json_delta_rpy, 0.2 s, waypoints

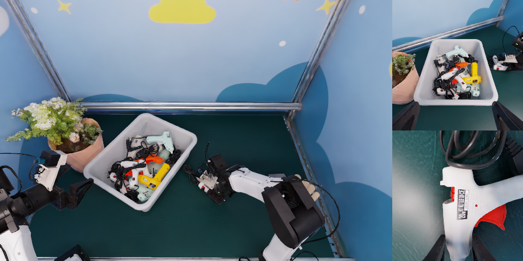R 278 -146 20, 22 13 -97, 78 -62 10, 32. L 188 275 324, 79 -45 -43, -50 -87 1, 91. Camera -136 -52 895, 65 -1 -76, 0 -100 1

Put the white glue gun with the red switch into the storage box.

{"right": {"position": {"x": 1.4, "y": 1.0, "z": 1.2}, "rotation": {"roll": 0.0, "pitch": -0.5, "yaw": 0.0}, "grip": 0.00}, "left": {"position": {"x": 0.0, "y": 0.1, "z": 0.3}, "grip": 1.00}}
